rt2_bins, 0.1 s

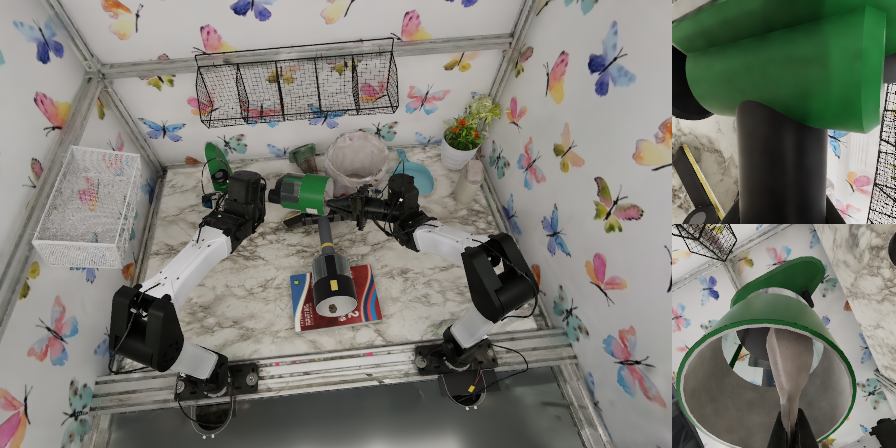R 348 -24 244, 33 94 -9, -44 7 -89, 6. L 418 176 230, 84 0 -54, 53 -12 84, 36. Camera -187 3 970, 54 -4 -84, -10 -100 -2

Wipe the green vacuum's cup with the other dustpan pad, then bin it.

0 126 126 129 128 127 128 255 128 128 128 128 128 128 255
